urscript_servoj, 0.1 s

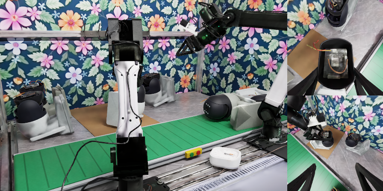R joints 20 74 80 -41 -13 -9, 350 -148 317, 67 47 -58, 57 -82 0, 95. L joints -23 118 115 -53 17 25, 460 49 196, 36 -47 -80, -80 -59 -2, 73. Camera -436 544 411, 81 -51 -27, -53 -85 1
servoj([0.3532, 1.2914, 1.4041, -0.7213, -0.2278, -0.1536]) # right
rq_move(3) # right
servoj([-0.3961, 2.0613, 2.0103, -0.9303, 0.2955, 0.4377]) # left
rq_move(61) # left

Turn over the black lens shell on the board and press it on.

rq_move(0) # right
servoj([-0.3968, 2.0736, 2.0210, -0.9377, 0.2879, 0.4387]) # left
rq_move(79) # left
